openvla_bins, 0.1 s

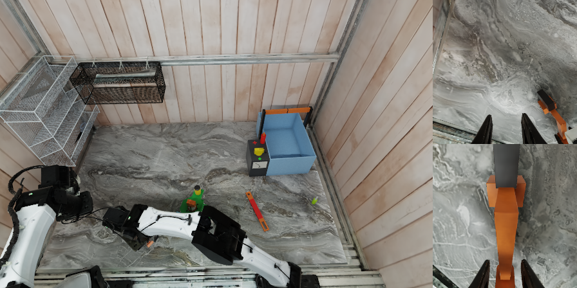R -265 335 853, -18 49 85, 65 -59 48, 36. L -447 220 804, -9 35 93, 94 -29 19, 32. Camera 903, -3 -63 -78

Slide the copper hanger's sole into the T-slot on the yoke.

128 128 128 128 128 128 98 128 128 128 128 128 128 88
